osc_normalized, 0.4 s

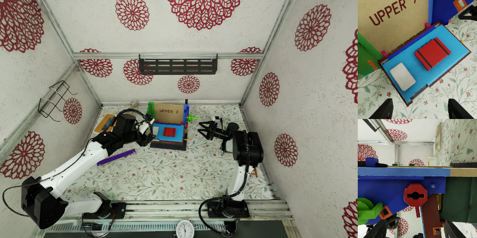R 408 -196 152, 40 92 0, 0 0 -100, 62. L 315 86 234, 58 -51 -64, -71 -70 -8, 61. Camera -130 -64 879, 64 0 -77, -1 -100 0

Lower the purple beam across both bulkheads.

[0.000, 0.000, 0.000, 0.000, 0.000, 0.000, -0.34, -0.041, 0.241, -0.154, 0.092, 0.074, -0.076, -0.31]
